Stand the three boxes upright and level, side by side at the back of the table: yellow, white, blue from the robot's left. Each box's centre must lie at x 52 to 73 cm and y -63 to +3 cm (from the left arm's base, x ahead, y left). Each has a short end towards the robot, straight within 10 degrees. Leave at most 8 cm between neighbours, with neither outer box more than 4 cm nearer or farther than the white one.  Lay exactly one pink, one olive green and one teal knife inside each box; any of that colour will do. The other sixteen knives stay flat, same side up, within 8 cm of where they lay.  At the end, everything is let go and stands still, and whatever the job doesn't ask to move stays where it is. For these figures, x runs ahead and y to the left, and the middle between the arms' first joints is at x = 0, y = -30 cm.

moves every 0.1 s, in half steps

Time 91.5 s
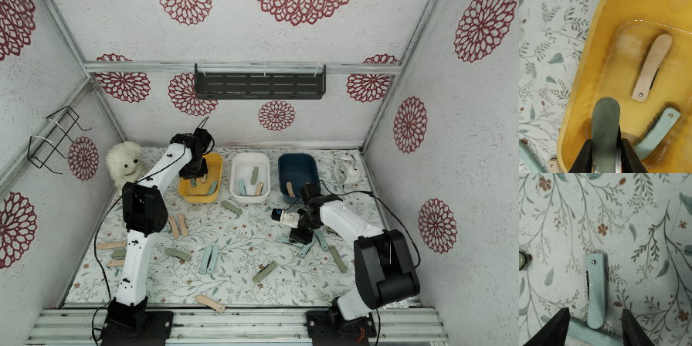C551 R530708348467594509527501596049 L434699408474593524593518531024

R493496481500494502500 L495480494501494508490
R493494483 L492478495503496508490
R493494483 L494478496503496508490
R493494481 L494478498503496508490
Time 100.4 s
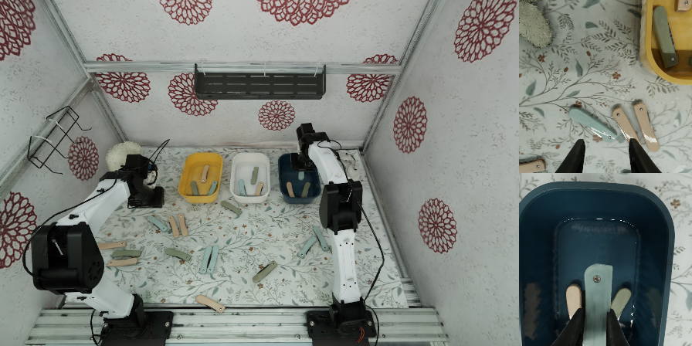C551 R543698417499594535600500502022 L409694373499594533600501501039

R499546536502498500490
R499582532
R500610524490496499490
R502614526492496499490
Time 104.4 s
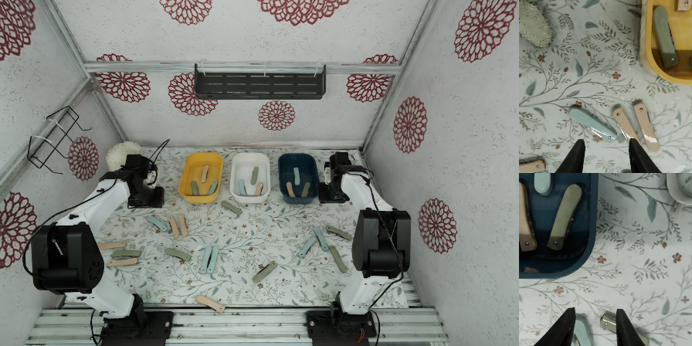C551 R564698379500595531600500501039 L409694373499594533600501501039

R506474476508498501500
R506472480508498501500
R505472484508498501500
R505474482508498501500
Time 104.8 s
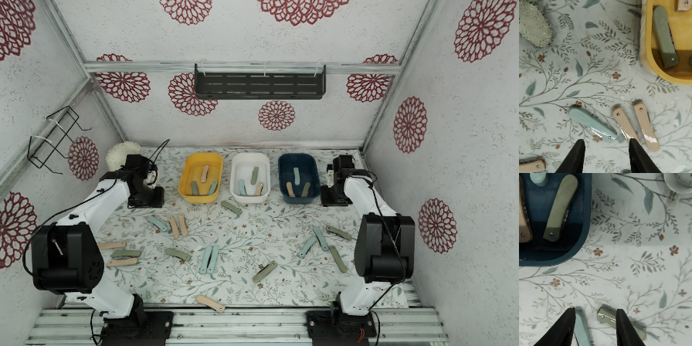C551 R565698376500595532600500502039 L409694373499594533600501501039

R506474480506500500500
R503474484506500500500
R499474490508498501500
R497478492506498500500
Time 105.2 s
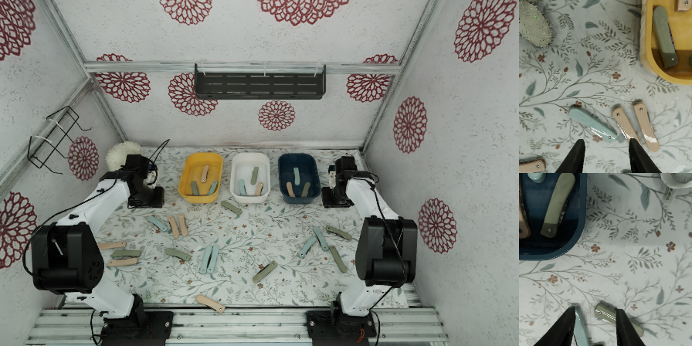C551 R566697374500595532600500501039 L409694373499594533600501501039

R496478494
R496476496506500500500
R496476496506500500500
R496480496
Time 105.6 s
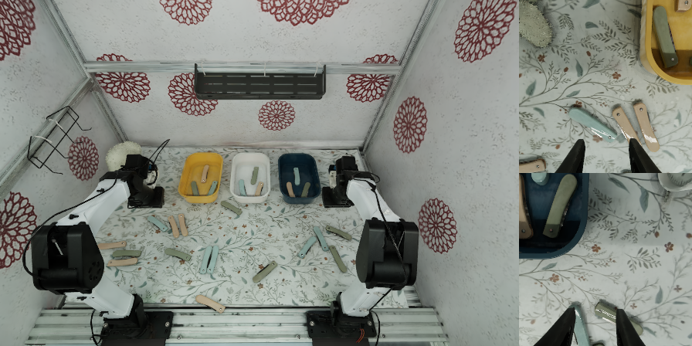C551 R566696374500594534600499502039 L409694373499594533600501501039

R496488496
R498498496
R498504496
R500504496
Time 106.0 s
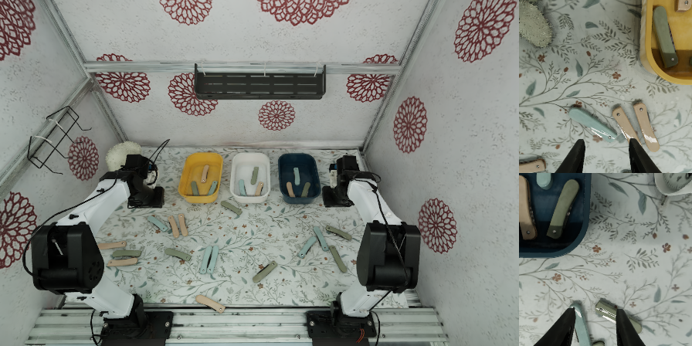C551 R566694374500594535600500502039 L409694373499594533600501501039

hold
hold
hold
hold
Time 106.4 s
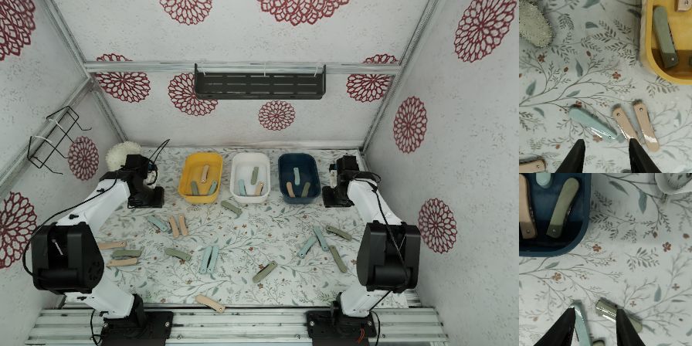C551 R566694374500594535600500502039 L409694373499594533600501501039

hold
hold
hold
hold
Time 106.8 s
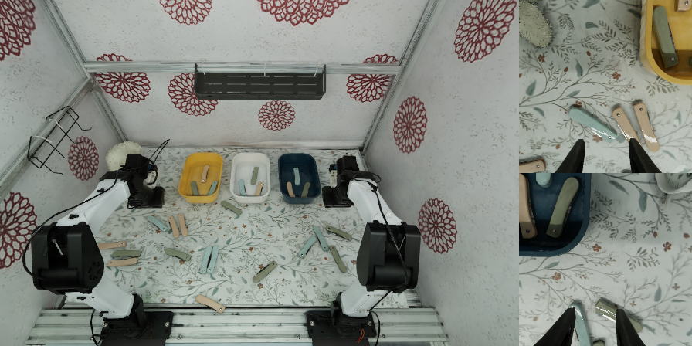C551 R566694374500594535600500502039 L409694373499594533600501501039

hold
hold
hold
hold
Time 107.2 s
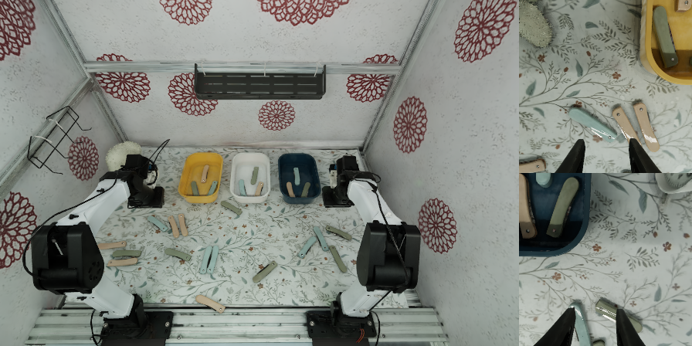C551 R566694374500594535600500502039 L409694373499594533600501501039

done
